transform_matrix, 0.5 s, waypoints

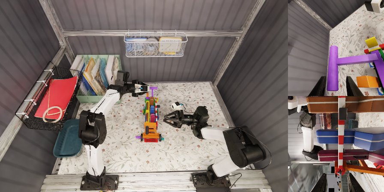R 277 -68 206, 6 100 1, -2 1 -100, 32. L 477 37 241, 30 -88 -38, -74 4 -67, 32. Camera -107 67 894, 63 -1 -78, -2 -100 0
right matrix: 0.998 -0.018 0.058 0.277 -0.058 0.013 0.998 -0.068 -0.018 -1.000 0.012 0.206; gripper: 0.032
left matrix: -0.599 -0.744 0.297 0.477 -0.479 0.035 -0.877 0.037 0.642 -0.668 -0.378 0.241; gripper: 0.032

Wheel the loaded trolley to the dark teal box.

right matrix: 0.998 -0.017 0.057 0.277 -0.057 0.013 0.998 -0.068 -0.018 -1.000 0.012 0.206
left matrix: -0.606 -0.734 0.307 0.478 -0.481 0.030 -0.876 0.035 0.634 -0.679 -0.371 0.244
